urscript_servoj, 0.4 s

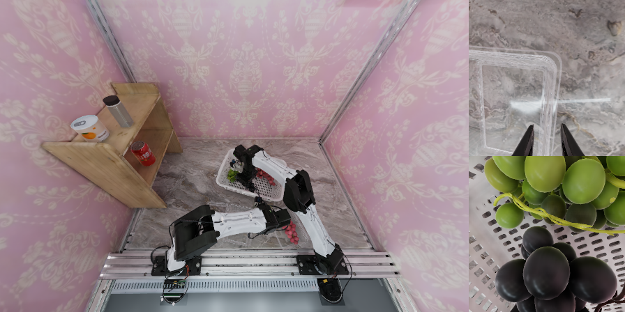R joints 38 141 130 -78 -6 -8, 371 3 49, -5 9 -99, 72 -69 -10, 30. L joints -73 114 81 -60 -16 -65, 150 -19 45, 27 12 -96, -13 -98 -15, 29. Camera -53 66 798, 63 0 -77, 0 -100 0
servoj([0.6623, 2.4658, 2.2651, -1.3543, -0.1037, -0.1478]) # right
rq_move(175) # right
servoj([-1.2699, 1.9853, 1.4165, -1.0457, -0.2806, -1.1263]) # left
rq_move(178) # left

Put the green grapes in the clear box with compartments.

servoj([0.6505, 2.1865, 2.1876, -1.4346, -0.0944, -0.1193]) # right
rq_move(204) # right
servoj([-1.2198, 1.9149, 1.4980, -1.2114, -0.2841, -1.0636]) # left
rq_move(164) # left
